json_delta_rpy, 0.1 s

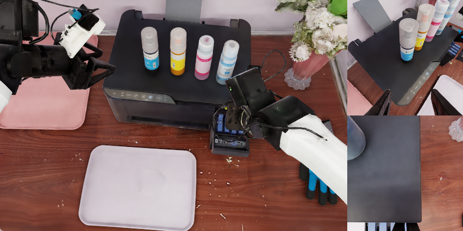R 346 -181 157, 54 -7 -84, -12 -99 1, 0. L 399 149 307, 44 -67 -59, -82 -57 4, 54. Camera -4 1 830, 46 -1 -89, -1 -100 0

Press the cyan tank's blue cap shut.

{"right": {"position": {"x": -7.2, "y": 2.3, "z": 6.0}, "rotation": {"roll": -0.1, "pitch": -0.8, "yaw": -0.3}}}
